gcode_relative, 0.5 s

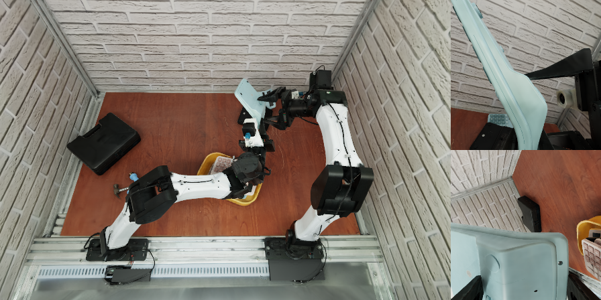R 389 -192 300, 31 84 -44, -42 -29 -86, 76. L 336 -173 299, 98 -14 16, -19 -92 34, 15. Camera -122 -48 911, 50 -2 -86, -1 -100 2

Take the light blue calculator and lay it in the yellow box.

T1 G91 G1 X-5.8 Y-16.4 Z1.4 A-0.3 B0.1 C0.3 S92.5
T2 G91 G1 X-2.1 Y2.1 Z-0.8 A1.6 B-0.7 C-0.5 S0.0
